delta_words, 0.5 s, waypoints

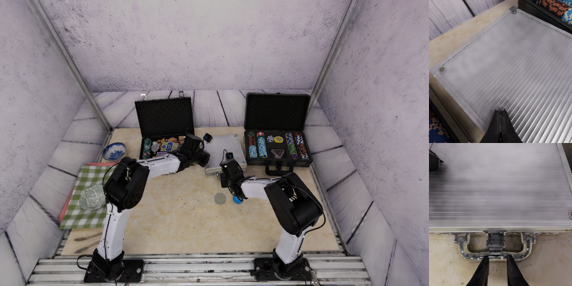R 68 830 517, -11 72 69, 99 0 16, 18. L -37 806 623, 47 64 61, 78 2 -63, 0. Camera 884, 0 76 65, 100 0 0

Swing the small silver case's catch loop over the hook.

R left 4 up 1 away 12 tipnear 2 ccw 1 close 1 L left 6 down 27 near 13 tipnear 5 tipleft 3
